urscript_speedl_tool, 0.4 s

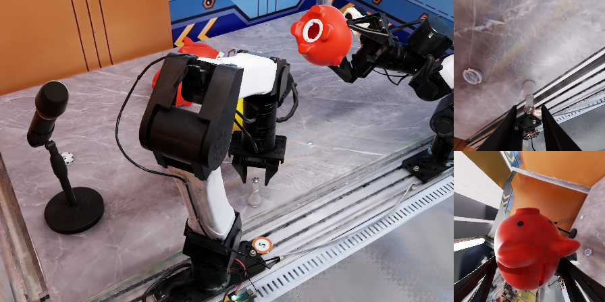R 218 442 824, -92 -33 -20, -38 89 24, 94. L 54 640 647, -1 100 0, 98 1 -18, 39. Camera 712, 0 66 75, 100 0 0

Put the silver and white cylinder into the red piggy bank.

speedl(in_tool([0.000, 0.000, 0.000, 0.00, 0.00, 0.00]), a=5) # right
rq_move(112) # right
speedl(in_tool([0.000, 0.000, 0.000, 0.00, 0.00, 0.00]), a=5) # left
rq_move(147) # left
